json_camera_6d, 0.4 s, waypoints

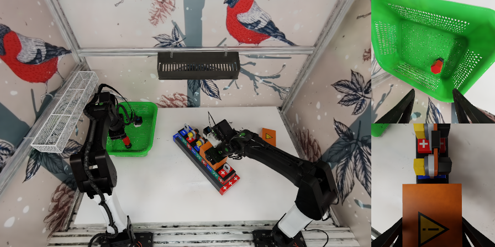R 130 138 854, -26 32 91, 80 -47 39, 72. L -312 37 900, -3 35 94, 26 91 -33, 66. Camera 887, 0 -64 -77
{"right": {"position": [0.130, 0.138, 0.854], "rotation": [-0.548, -0.826, 0.132, 0.796, -0.467, 0.387], "gripper": 0.072}, "left": {"position": [-0.312, 0.037, 0.900], "rotation": [0.966, -0.230, 0.122, 0.258, 0.908, -0.331], "gripper": 0.066}}

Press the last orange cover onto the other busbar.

{"right": {"position": [0.130, 0.139, 0.856], "rotation": [-0.548, -0.826, 0.132, 0.796, -0.467, 0.387], "gripper": 0.088}, "left": {"position": [-0.312, 0.037, 0.900], "rotation": [0.965, -0.230, 0.122, 0.258, 0.908, -0.329], "gripper": 0.066}}
